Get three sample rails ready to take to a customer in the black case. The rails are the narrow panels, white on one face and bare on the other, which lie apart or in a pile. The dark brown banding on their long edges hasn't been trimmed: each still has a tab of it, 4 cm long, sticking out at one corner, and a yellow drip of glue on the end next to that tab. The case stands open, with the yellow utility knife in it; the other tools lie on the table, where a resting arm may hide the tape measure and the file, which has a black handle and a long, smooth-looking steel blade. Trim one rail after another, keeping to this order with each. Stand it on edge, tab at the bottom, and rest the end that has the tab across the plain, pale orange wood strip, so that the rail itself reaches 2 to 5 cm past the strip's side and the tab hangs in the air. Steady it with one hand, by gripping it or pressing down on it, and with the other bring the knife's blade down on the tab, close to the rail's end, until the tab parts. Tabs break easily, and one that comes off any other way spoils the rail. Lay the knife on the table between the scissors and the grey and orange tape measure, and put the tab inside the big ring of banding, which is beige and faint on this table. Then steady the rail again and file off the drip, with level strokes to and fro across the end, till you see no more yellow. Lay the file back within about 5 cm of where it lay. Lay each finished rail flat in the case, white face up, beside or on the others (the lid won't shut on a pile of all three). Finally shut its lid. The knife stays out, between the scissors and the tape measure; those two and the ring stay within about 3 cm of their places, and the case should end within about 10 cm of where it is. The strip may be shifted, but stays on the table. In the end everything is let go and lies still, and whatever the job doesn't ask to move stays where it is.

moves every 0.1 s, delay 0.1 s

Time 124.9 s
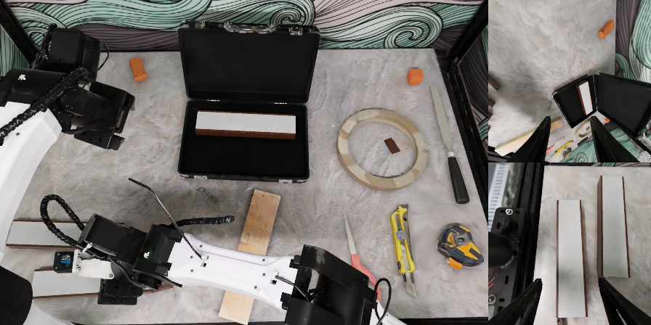C563 R433693289443582499497498600077 L444658354516590540533457584053

hold
hold
R501511501
R501520502
R502523501
R505529501
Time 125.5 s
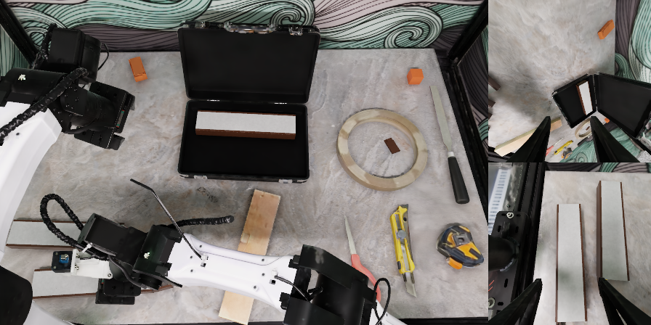C563 R432694289441581499496498600077 L444658354516590540533457584053

R505527501
R505524501
R505520501
R505519501
R505518501
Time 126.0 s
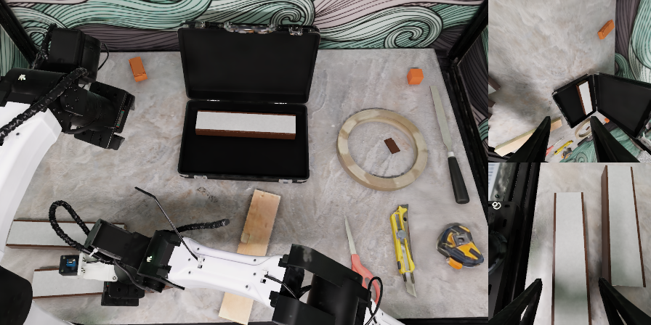C563 R432701289441581499496498600077 L444658354516590540533457584053

R505519501
R506520500
R507518500
R507516500
R507512500
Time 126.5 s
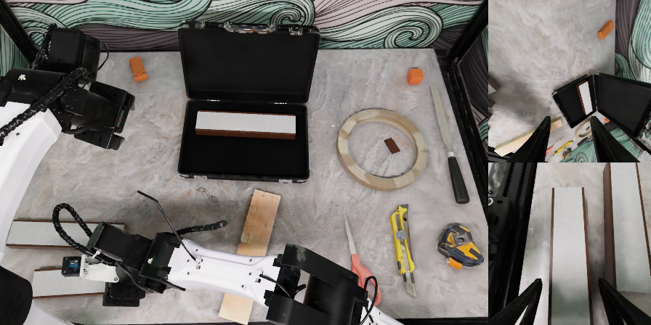C563 R431703289441581499496498600077 L444658354516590540533457584053

R507511500
R507511500
R508511500
R507509500
R504505500
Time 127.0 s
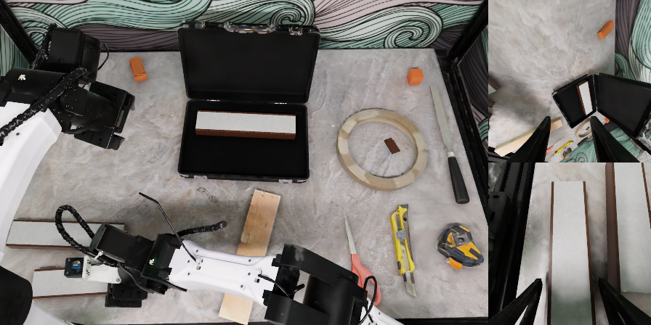C563 R432706289442582499496499600077 L444658354516590540533457584053

R502502500
hold
hold
hold
hold
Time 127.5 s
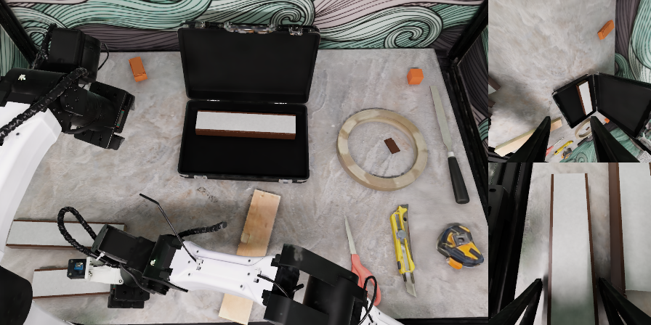C563 R433707288443582499496499600077 L444658354516590540533457584053

hold
R500499500500499500460
R500499501500499500460
R501484500500499500460
R502469499500499500460
R502467499500499500460
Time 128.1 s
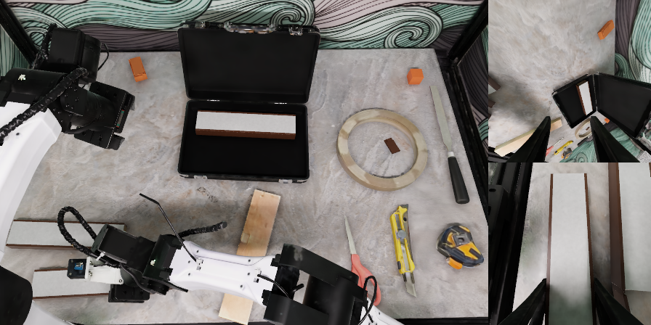C563 R433706288443582499496499600058 L444658354516590540533457584053

R503454499
R503441499
R502441500501499503490
R500434503505499506490
R498429507509498509490
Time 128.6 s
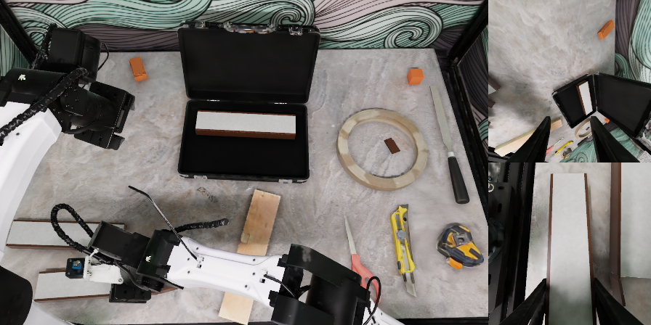C563 R436702287449586497496501600058 L444658354516590540533457584053

R498430512516498511490
R497432518522497514490
R499439521527497515490
R502449524530497514490
R500454526532497514490
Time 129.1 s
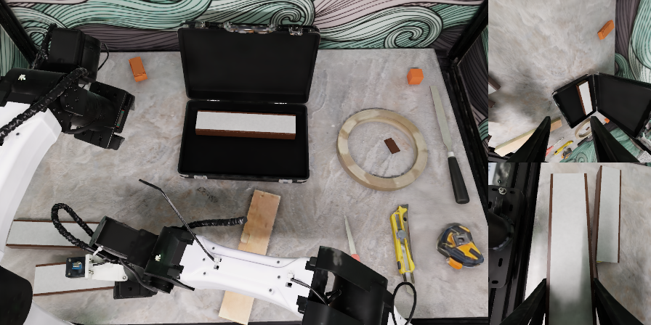C563 R441692290447584508492486599058 L444658354516590540533457584053

R497453526533497515490
R495449526534497515490
R494444526535498516490
R493442527536499516490
R494442528536500516490
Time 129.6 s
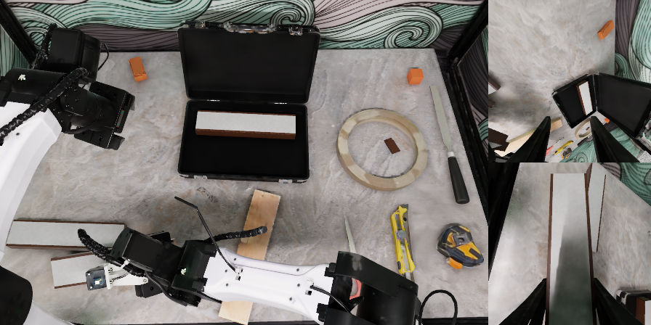C563 R447693297445578530486456589058 L444658354516590540533457584053

R495443529536502515490
R497443529536503515490
R498443530535505514490 L503500488494500501500
R499442530535506513490 L506501475488500501500
R500441530535508513490 L508501464483500501500
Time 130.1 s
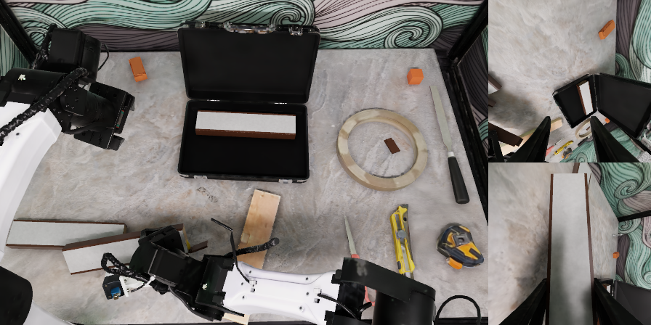C563 R452692305444562555482426565058 L444658352515591538533460585053

R502442530535509512490 L510501458481501501500
R504444529534512511490 L511504454479501501500
R505447529533513510490 L511505452477501501500
R507452530532516509490 L509510457478500501500
R512461533531519508490 L507515462478500501500
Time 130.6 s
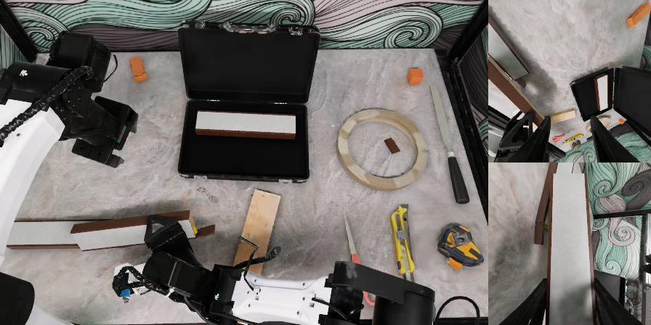C563 R455688311448543574483410540058 L446658340513597521535476590053

R513469529527519506490 L504523472480500500500
R514472525523518506490 L503527481482500500500
R512468521520516507490 L503530486483500500500
R510467518517515509490 L502528488485500500500
R510469516515514509490 L502520489488500500500
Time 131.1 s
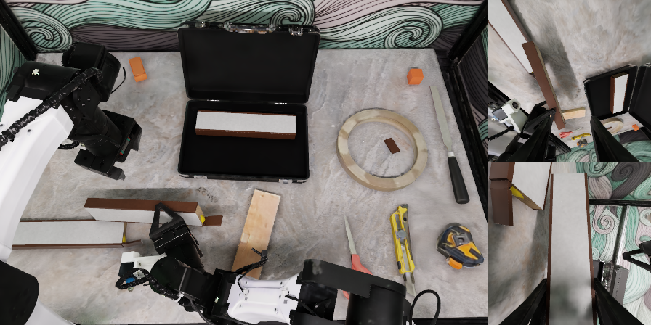C563 R459688319460524589482403518058 L446663334512599507536489593053

R509472514513513509490 L503514490491500499500
R509473513512512509490 L503511491492500499500
R509473513512512509490 L503511491492500499500
R508473513512512509490 L503511492492500500500
R508473512511511510490 L503510492492500500500
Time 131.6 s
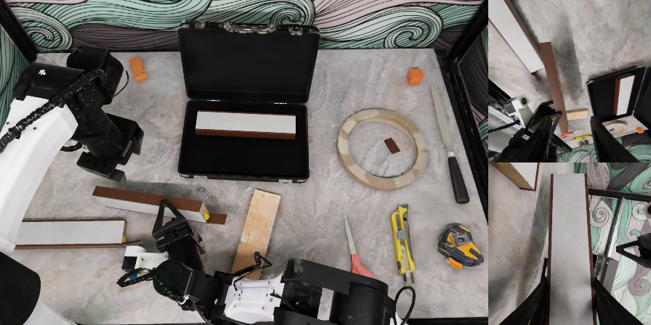C563 R462689322469514594480402508058 L447665334512599504536491593053

R506472510508509510490 L503509492493500500500
R504469509506508512490 L501506494495500500500
R503469508505507512490 L501503495
R502470508505506512490 L500501498
R501470507505506512490
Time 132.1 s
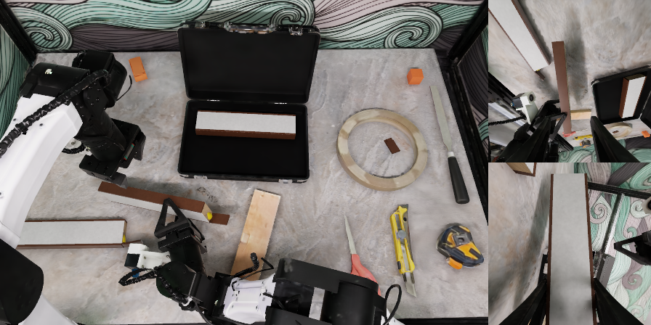C563 R463689323472511595478402505058 L447667332512599499536497593053

R501471507504506512490
R501474506504505511490
R501480505503503508490
R501487503501502505490
R500492501
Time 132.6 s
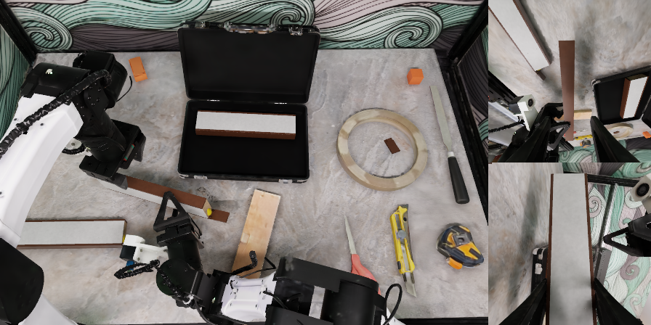C563 R464683325476505597487401502058 L447667332512599498536497593053

R498494499
R498496499
R498496499
R498496499
R498497499
R499498499
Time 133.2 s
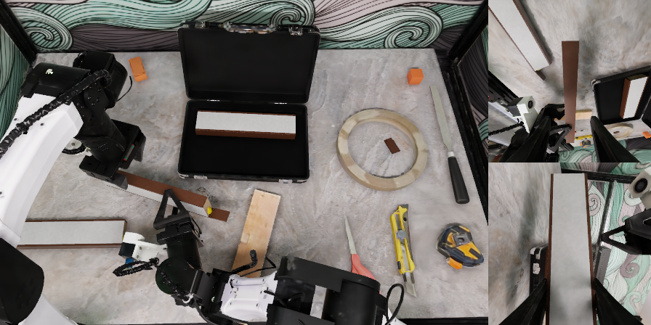C563 R464682325477504597488401502058 L447667332512599498536497593053

hold
R499502499
R499502499
R499502499
R499502499
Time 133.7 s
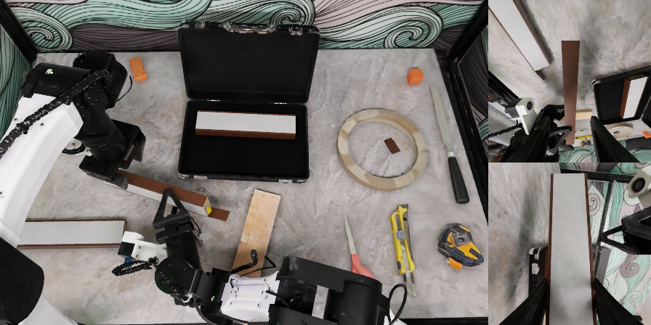C563 R463681325477505597488401502058 L447667332512599498536497593053

R499501499
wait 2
L501509500
L502517500
L502519499
L503516501
L503512503503501499500
L504510503503501499500
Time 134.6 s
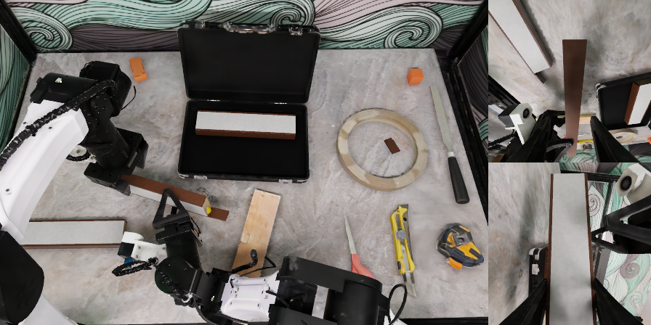C563 R463681325477505597488401502058 L447674331512599496535500594053

L504508502503501499500
L504506502503501499500
L504506501
L504506501
L504506500
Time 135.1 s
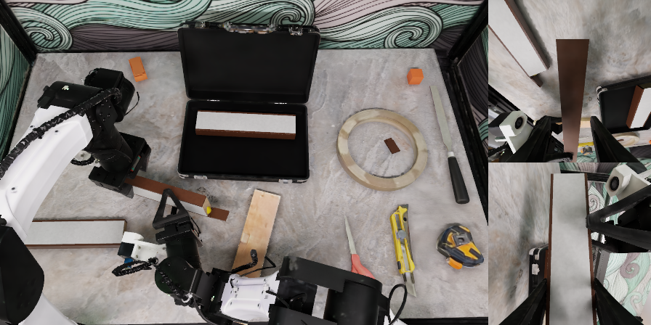C563 R463681325477505597488401502058 L447678332512599497535499594053

L504504500
L503501500
L503498501
L503498500
L503498499
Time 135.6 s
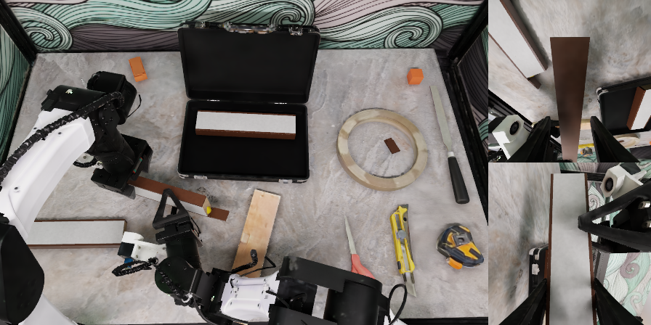C563 R463681325477505597488401502058 L447680332512599498535498593053

L503498499
L502498499
L501497499
L501497499
L500497499
L500497499
L500497500
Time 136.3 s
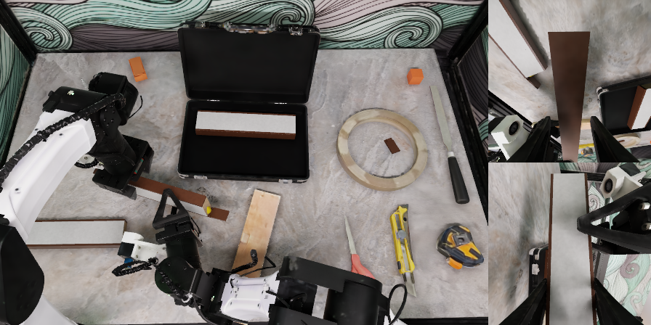C563 R463681325477505597488401502058 L448680331512599498536497593053

hold
hold
hold
L500500500500500500460
L500500500500500500460
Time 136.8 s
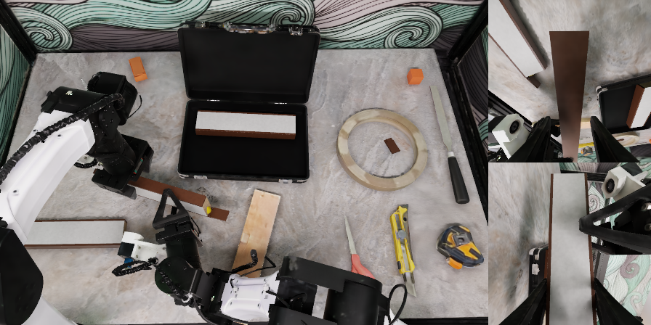C563 R463681325477505597488401502058 L448679331512599498536497593034

L500500500500500500465
L500500501500500500478
R500501500500500500532 L500500501500500500478
R500501500500500500532 L500500501500501500478
R500501500500500500527
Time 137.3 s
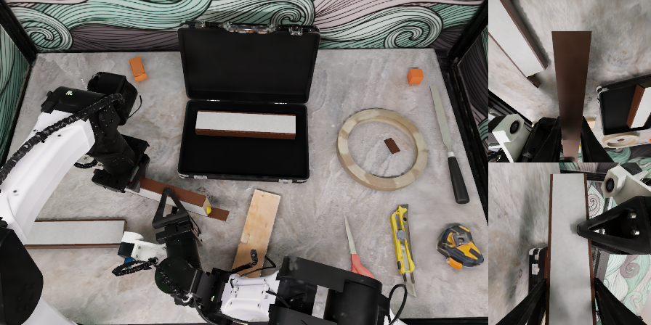C563 R463681325477504597490401501088 L448679331512599498536497593022

R501503500
R501504500
R501504500
R504504486
R508505472
R512505461
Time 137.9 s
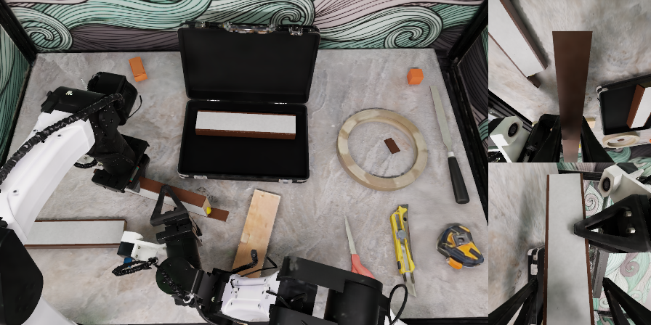C563 R464681324476504597490401501089 L448679331512599498536497593022

R512503455
R518500463499501501500
R525498471497502501500
R535496484494501502500
R540495491491500502500
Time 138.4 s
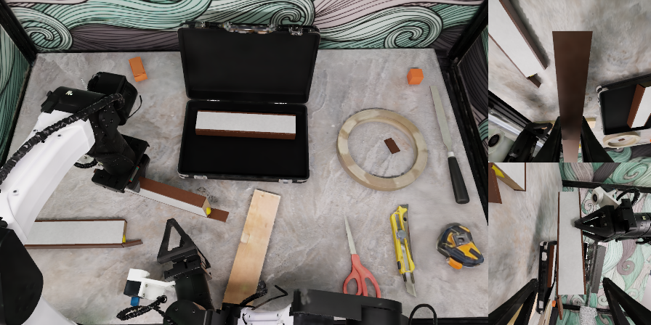C563 R470679307473506596490401504089 L448679331512599498537497593022

R543497496489498501500
R542501497487496500500
R541506498486495500500
R542509499486495499500
R541511499485495499500
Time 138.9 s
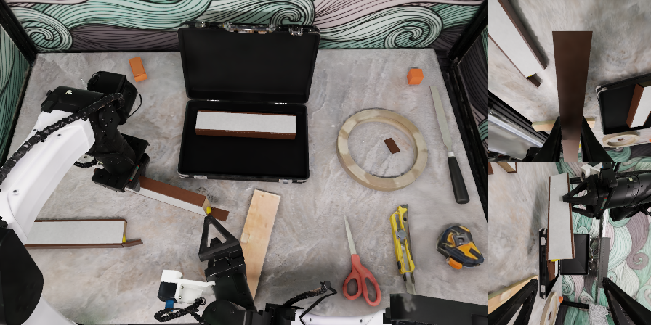C563 R485672305469515594498401515089 L448679332513599499537497593022

R541512497484496500500
R541513497483498502500
R543516497483499503500
R544519497482501504500
R545521497481502505500
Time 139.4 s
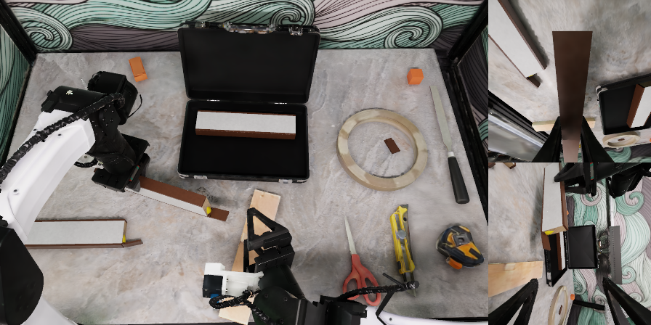C563 R504668305463526589511406532089 L448679332513599498537497593022

R543520497480503505500
R543521497480504505500
R542524496479506504500 L514501496
R542527495478507504500 L528501494500501500490
R541530495477509503466 L540502491500502501490
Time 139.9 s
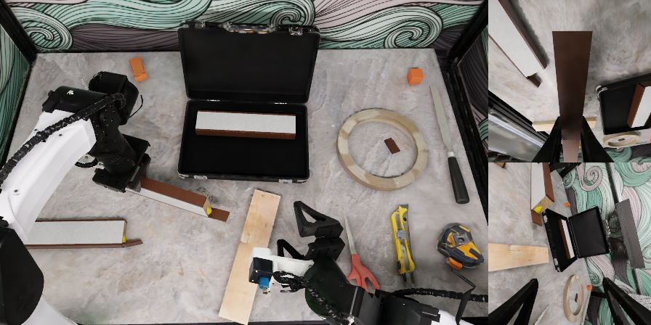C563 R521666305464536586530417547089 L451679331512599498538497592022

R541531495476511502466 L544503492500502501490
R539532495476513501482 L543503494
R537529495476515501500 L541502495501499501490
R535522496476516503500 L541502495
R535516496477516505500 L541502496502499502490
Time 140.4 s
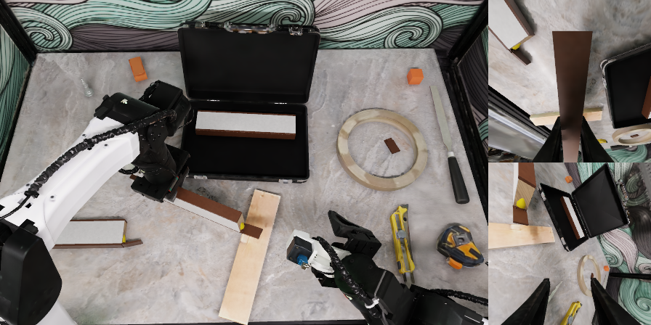C563 R535671305474552582545432557055 L467680326511599496544499590022

R534516496477516505500 L541502496502498502490
R532517494477516505500 L540503496502498502490
R528517493477515504500 L534506496501498502490
R525516493477515504500 L528510496
R522517493476515503500 L517517498501497501490
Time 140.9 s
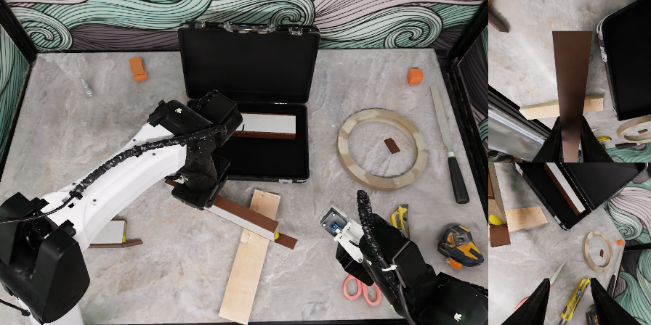C563 R550675307489569571567452557055 L485682323509600495548500588022

R519516493476516503500 L509523500502497501490
R517516493476516503500 L504518502502497500490
R516515493476517503500 L501514502
R517514492477517503500 L501508502
R517513492477517503500 L501506501
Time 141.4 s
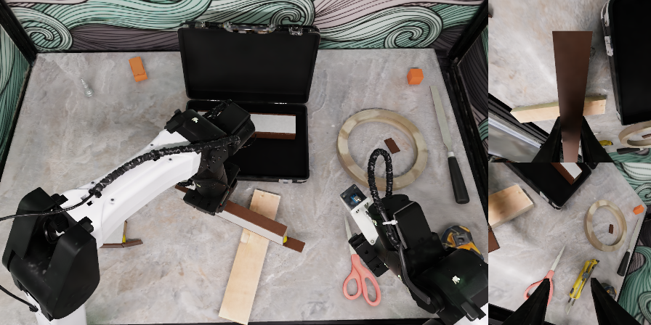C563 R557678307499583555580468550055 L487686323509600496546499589022

R517513491477517503500 L499506499
R516513491476518503500 L499506499
R516512491476518504500 L499505499
R516512490476518504500 L500502499
R516512489476517504500
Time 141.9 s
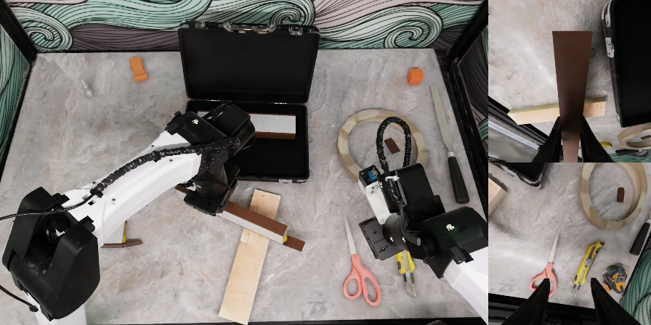C563 R564682308506594532592482535055 L487688323509600497545499589022

R515511488476517504500
R515511488476517504500
R515510487475518504500
R514510487475518504500
R514510486475517504500
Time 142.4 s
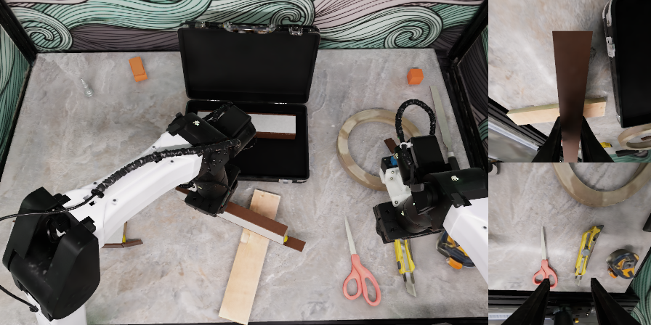C563 R571685309506599509599493514055 L487688323508600497545499589022

R516513485477515504500
R516514484480512504500
R512512484484508503500
R508511486488504503500
R506510488490501502500
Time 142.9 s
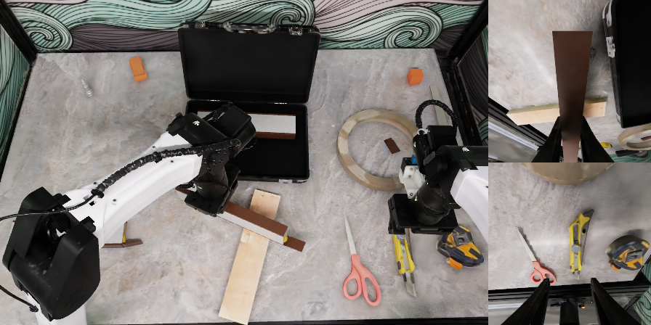C563 R578690308503600491600497496055 L487688323508600497545499589022

R507511489491500502500
R506512489491499502500
R506512489491498502500
R505513487491498502500
R505514486491498502500
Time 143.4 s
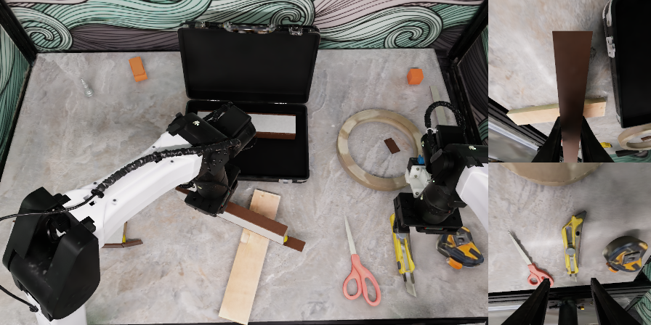C563 R582692309502600490600497493055 L487688323508600497545499589022

R504513485491498502500
R503511486491498502500
R501510486491498502500
R500509485491498502500
R499508485490498502500
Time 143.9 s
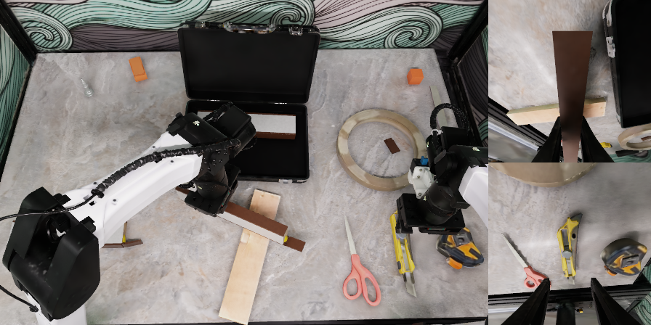C563 R583693309502600491600497493055 L487688323508600497545499589022

R499508484490498502500
R499508484490498502500
R499506485492498501500
R498503488494499501500
R499501493496499501500
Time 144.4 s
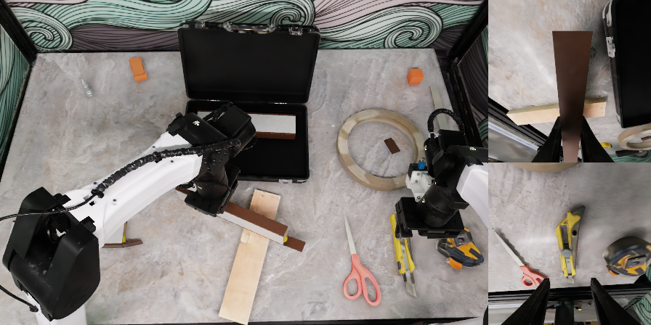C563 R583695306501599484600498495055 L487688323508600497545499589022

R499500496
hold
hold
hold
R500499502
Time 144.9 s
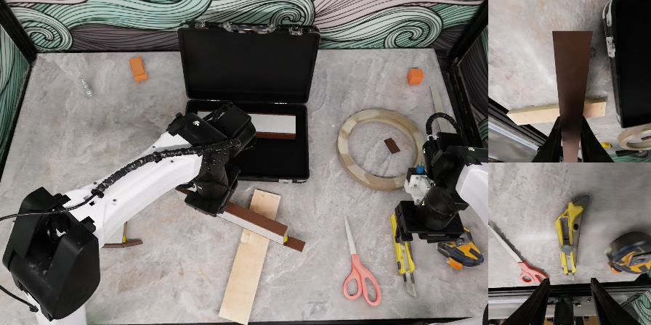C563 R583695305501598482600498496055 L487688323508600497545499589022

R500499502
R500499502
R500499502
R500499502
R500499502
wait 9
R500512500 L501506500
R500522500 L501512500
R500523500 L502512501
R499526498 L504512503
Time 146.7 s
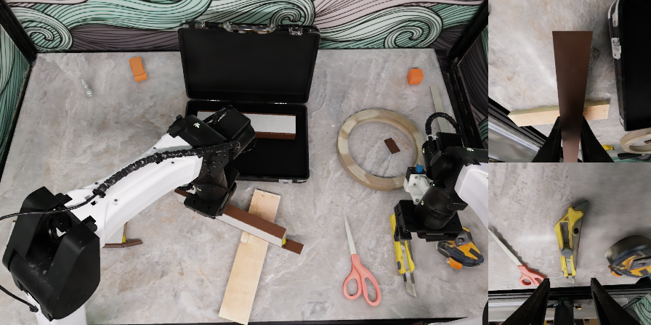C563 R583698306501598483600498495055 L486690322507600496545501589022

R499524500 L506511505
R499524499 L505512504501500498490
R499522499 L505512504
R500519499 L505511504
R500516499 L505510504
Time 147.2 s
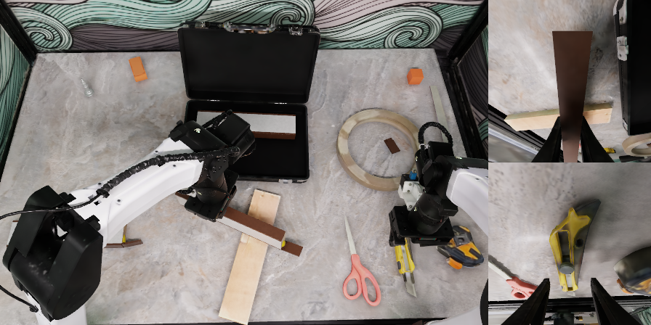C563 R583705306501598482600499495055 L487693322508600497545499589022

R499515498 L504510503
R499513497 L504510503
R499510496 L503512502
R499508496 L504514503
R499506495 L503514502
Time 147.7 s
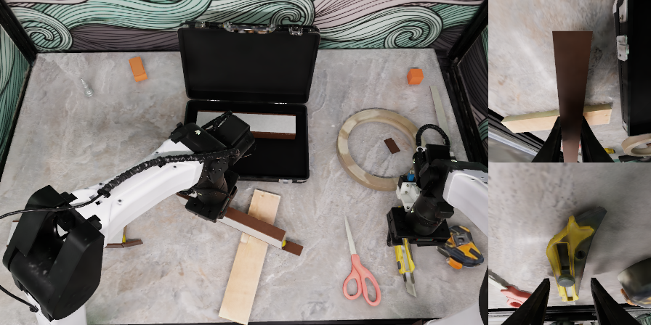C563 R583708307501599484600498495055 L487694322509600497545499589022

R499506495 L504511503
R499506494 L504510503
R499505495 L504509503
R499503497 L503509502
L503509502
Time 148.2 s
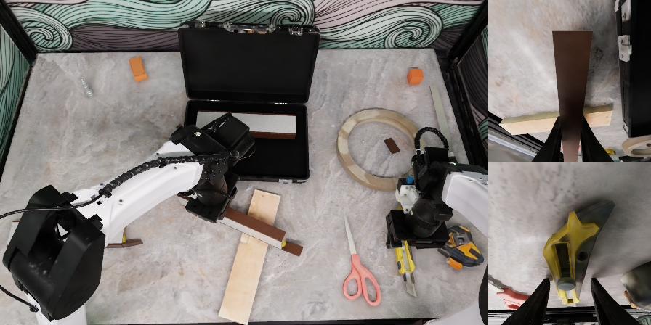C563 R583709306501598482600499495055 L487695322509600498545498589022

L503508502
L502505501
L502505501
L501504501
L501504501
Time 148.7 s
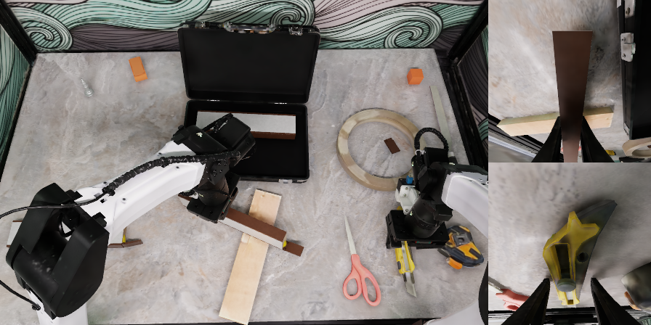C563 R583709306501598483600499495055 L488696322509600497545498589022

L500504501
L500504501
L500504501
L500504501
R500500500500500500460 L499504501
R500500500500500500460 L499504501
R500477500500500500464 L499504501
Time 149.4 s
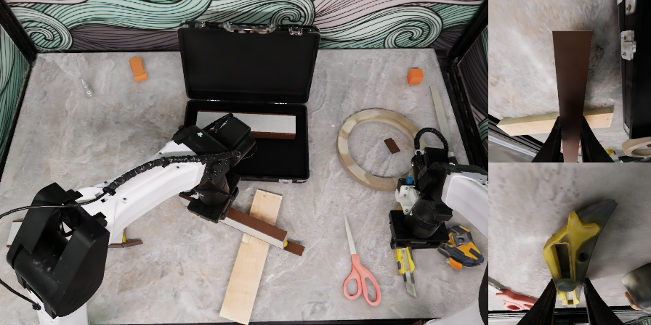C563 R583710306501598483600499495036 L488696322510599497545498589022

R500454500501500500464 L499504501
R498440501504501501464 L499504501
R496434504508502502490 L499504501
R491448500510504505490 L499504501
R488461497511505507490 L499504501
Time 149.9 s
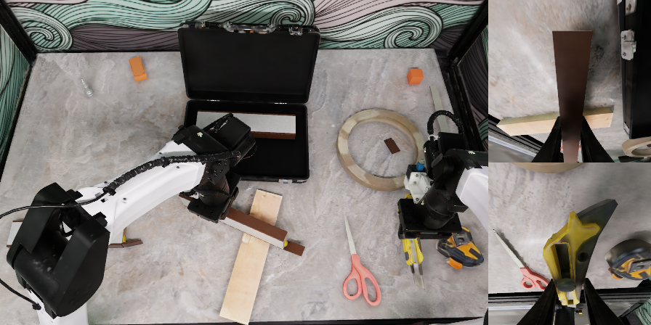C563 R582694308500599489600500495036 L488696322510599497545498589022

R485473499515507510490 L499504501
R484479504519508511490 L499504501
R482485507522509512490 L499504501
R482486512525509512490 L499503501
R481485517527508513490 L499503501
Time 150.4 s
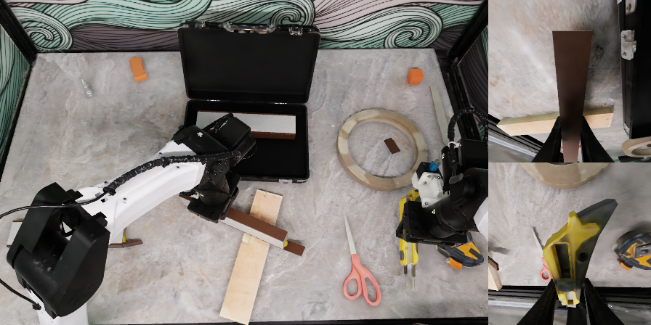C563 R576686305487599510598514487036 L488696322510599497545498589022

R481483521528508513490 L499503501
R480482523527507515490 L499503501
R479481524527506516490 L498503501
R478479525527504518490 L498503501
R477477525528503519490 L498503501
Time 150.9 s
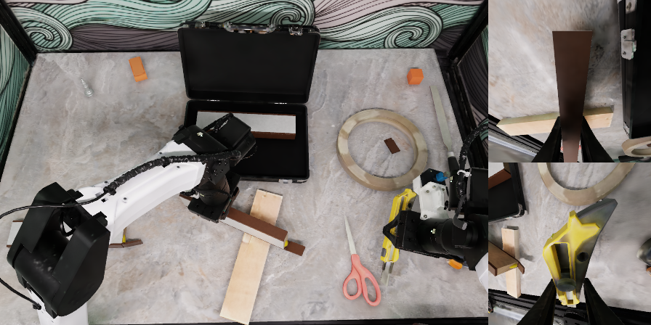C563 R570685307475591533594531485036 L488696322510599497545498589022

R475475526527501520490 L498503501
R474474526527500521490 L498503501
R472472526525498522490 L498503500
R471471525523496523490 L498503501
R470470526520494525490 L498503501
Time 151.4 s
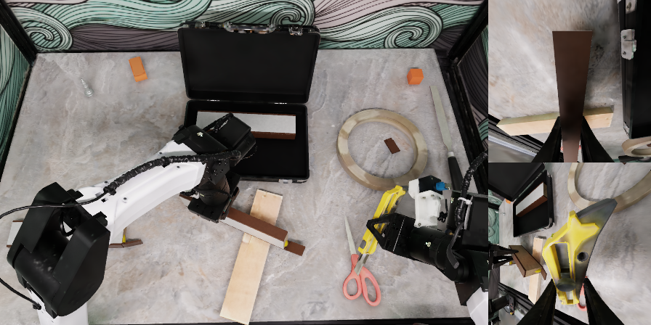C563 R560683310455572553581558491036 L488696322510599497545498589022

R468470525518492526490 L498503500
R467470523515489526490 L498503501
R465471522514487526490 L498503500
R465472520511485525490 L498503500
R466472518510484524490 L498503501
